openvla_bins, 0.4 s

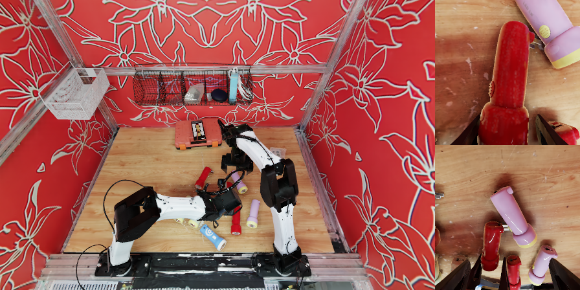R 87 122 894, 2 69 72, 99 8 -11, 91. L 33 268 895, 23 13 96, 97 -1 -23, 58. Camera 882, -1 -64 -77

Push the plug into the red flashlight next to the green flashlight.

128 128 128 129 127 128 248 128 128 128 128 127 128 76
